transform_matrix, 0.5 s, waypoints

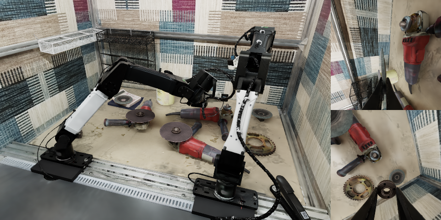R 478 -345 218, 31 15 -94, 89 -41 23, 38. L 397 -161 176, 93 -5 -36, -36 -3 -93, 8. Camera -531 -268 600, 84 26 -48, 29 -96 -1
right matrix: 0.346 0.886 0.309 0.478 0.901 -0.406 0.152 -0.345 0.260 0.226 -0.939 0.218; gripper: 0.038
left matrix: -0.039 -0.360 0.932 0.397 -0.998 -0.028 -0.053 -0.161 0.045 -0.933 -0.358 0.176; gripper: 0.008

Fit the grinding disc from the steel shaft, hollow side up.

right matrix: 0.349 0.884 0.311 0.478 0.900 -0.409 0.149 -0.345 0.259 0.228 -0.939 0.218; gripper: 0.000
left matrix: -0.278 -0.243 0.929 0.433 -0.953 -0.054 -0.299 -0.239 0.123 -0.969 -0.216 0.182; gripper: 0.000
